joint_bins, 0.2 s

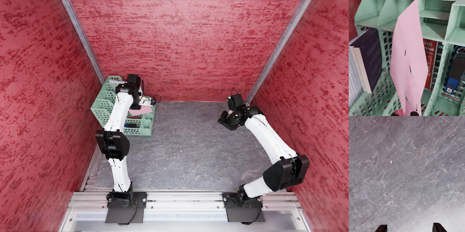R joints 13 88 86 -61 -1 43, 362 -223 230, 44 10 -89, -43 -85 -31, 39. L joints -5 116 125 -71 -9 88, 484 292 254, 48 12 -87, -88 3 -48, 8. Camera -122 68 890, 63 -1 -78, 0 -100 1

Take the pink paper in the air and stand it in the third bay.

128 128 128 128 128 128 116 128 134 134 134 128 128 0
